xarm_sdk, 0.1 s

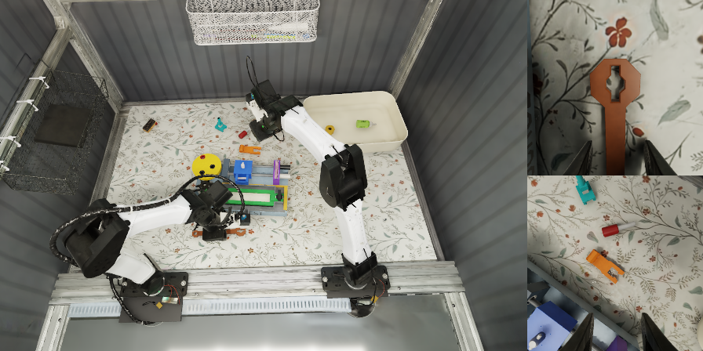R 458 -37 156, 41 25 -88, 52 -86 0, 43. L 158 101 14, 1 -23 -97, -100 -3 0, 41. Camera -182 -48 959, 50 1 -86, -3 -100 -3
right.set_servo_cartesian([458.5, -36.6, 156.2, 179.9, -28.9, 31.2])
right.set_gripper_position(393)
left.set_servo_cartesian([158.0, 100.8, 14.0, -179.9, -13.2, -88.4])
left.set_gripper_position(380)

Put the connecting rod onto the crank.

right.set_servo_cartesian([458.5, -36.5, 156.1, 179.9, -28.9, 31.2])
right.set_gripper_position(395)
left.set_servo_cartesian([158.7, 101.3, 13.1, -179.7, -13.2, -88.9])
left.set_gripper_position(0)
